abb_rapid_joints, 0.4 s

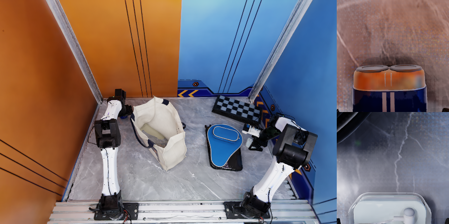R joints -29 119 83 -56 -16 -89, 350 -450 23, 14 26 -96, 86 -51 -1, 96. L joints 6 149 133 -53 -5 -14, 578 372 24, 35 13 -93, 34 -94 -1, 85. Camera -136 55 879, 65 0 -76, -1 -100 -1
T_ROB_R: MoveAbsJ [-29.1,118.9,83.3,-55.5,-16.4,-89.1], vmax, fine, tool0;
T_ROB_R: g_MoveTo 95.6;
T_ROB_L: MoveAbsJ [5.6,148.9,132.9,-53.2,-5.4,-13.8], vmax, fine, tool0;
T_ROB_L: g_MoveTo 85.1;

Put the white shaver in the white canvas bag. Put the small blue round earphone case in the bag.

T_ROB_R: MoveAbsJ [-29.0,119.2,81.5,-53.4,-16.6,-89.0], vmax, fine, tool0;
T_ROB_R: g_MoveTo 96.5;
T_ROB_L: MoveAbsJ [6.1,151.0,134.4,-51.4,-5.6,-13.6], vmax, fine, tool0;
T_ROB_L: g_MoveTo 85.6;
